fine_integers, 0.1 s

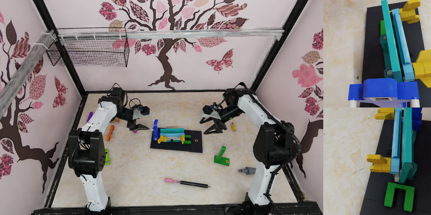R 346 -151 171, -13 76 -64, 99 11 -7, 60. L 389 125 169, 6 -79 -61, -97 10 -23, 66. Camera -126 64 894, 64 -1 -77, -3 -100 0
34648,-15104,17057,-15971,-17342,-6728,5964,38878,12528,16860,15297,-18986,9940,6587

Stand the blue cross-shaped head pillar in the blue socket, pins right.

34643,-15102,17062,-15967,-17335,-6733,6007,38649,14145,14946,14518,-17302,9060,6670
